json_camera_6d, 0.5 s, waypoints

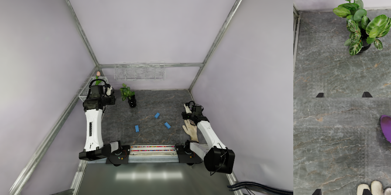R 373 163 846, -6 1 100, 100 -8 6, 47. L -273 12 687, 6 -8 100, 100 3 -5, 43. Camera 900, 0 -63 -78
{"right": {"position": [0.373, 0.163, 0.846], "rotation": [-0.078, -0.997, 0.007, 0.995, -0.077, 0.061], "gripper": 0.047}, "left": {"position": [-0.273, 0.012, 0.687], "rotation": [0.024, -0.996, -0.083, 0.998, 0.028, -0.053], "gripper": 0.043}}

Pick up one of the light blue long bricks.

{"right": {"position": [0.373, 0.163, 0.846], "rotation": [-0.079, -0.997, 0.007, 0.995, -0.078, 0.061], "gripper": 0.048}, "left": {"position": [-0.197, 0.043, 0.732], "rotation": [0.107, -0.994, -0.009, 0.989, 0.107, -0.101], "gripper": 0.042}}
